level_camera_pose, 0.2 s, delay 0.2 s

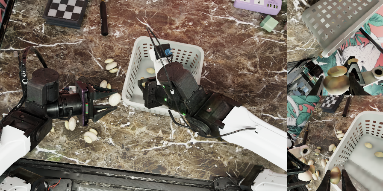R -3 705 280, -57 62 53, 82 45 35, 17. L -90 723 240, 89 38 26, 7 -67 74, 40. Camera 883, -1 94 33, 100 1 0
R499676320443562553582545535017 L478681310589538526507433574040

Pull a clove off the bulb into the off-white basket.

R505685330444573539581536546000 L478681309584544531523418553000
